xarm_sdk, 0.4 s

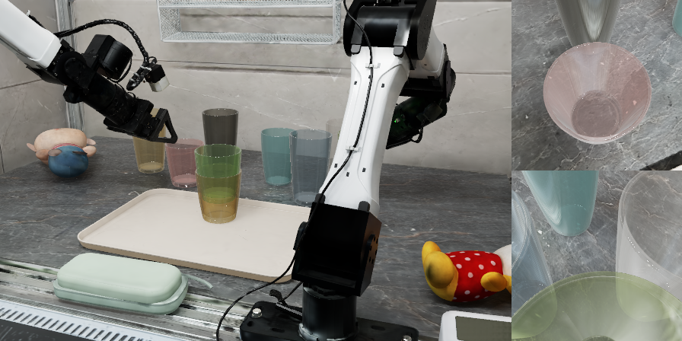R 498 -260 116, 41 71 -57, 87 -50 1, 81. L 405 137 127, 71 -30 -64, -38 -92 0, 91. Camera -551 -403 403, 90 31 -31, 32 -95 0
right.set_servo_cartesian([498.0, -259.9, 115.8, 179.0, -55.3, 61.1])
right.set_gripper_position(749)
left.set_servo_cartesian([405.2, 137.4, 127.1, -179.9, -50.5, -22.7])
left.set_gripper_position(838)

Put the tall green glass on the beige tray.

right.set_servo_cartesian([498.3, -260.2, 129.4, 178.6, -55.4, 61.5])
right.set_gripper_position(377)
left.set_servo_cartesian([448.3, 119.1, 95.5, -179.5, -50.8, -23.0])
left.set_gripper_position(850)
